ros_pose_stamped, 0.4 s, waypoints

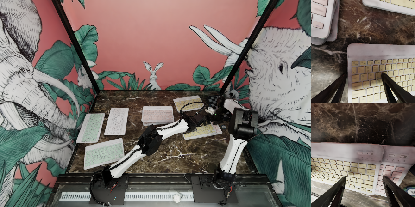R 374 -356 28, -5 21 -98, 19 -96 -22, 80. L 337 -169 24, 43 -11 -89, 20 -96 21, 78. Camera -132 60 869, 64 -1 -77, 0 -100 1
right_pose: {position: {x: 0.3744, y: -0.3556, z: 0.0284}, orientation: {x: -0.989, y: -0.096, z: 0.016, w: 0.108}}
right_gripper: {position: 0.0799}
left_pose: {position: {x: 0.3367, y: -0.1694, z: 0.0244}, orientation: {x: 0.965, y: 0.125, z: 0.214, w: 0.083}}
left_gripper: {position: 0.0779}

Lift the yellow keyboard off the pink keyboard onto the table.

right_pose: {position: {x: 0.3731, y: -0.3517, z: 0.0265}, orientation: {x: -0.989, y: -0.098, z: 0.017, w: 0.110}}
right_gripper: {position: 0.0800}
left_pose: {position: {x: 0.3363, y: -0.1712, z: 0.0246}, orientation: {x: 0.966, y: 0.123, z: 0.211, w: 0.086}}
left_gripper: {position: 0.0777}
